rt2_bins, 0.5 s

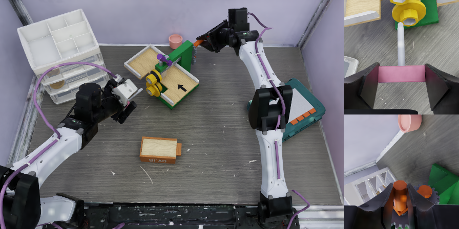R 626 -119 171, 67 45 -60, -42 -43 -80, 18. L 360 149 165, 71 -56 -42, -69 -66 -29, 64. Camera -153 4 980, 49 -1 -87, -1 -100 0

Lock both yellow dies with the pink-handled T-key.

0 128 128 128 128 128 128 246 128 133 117 75 176 121 109
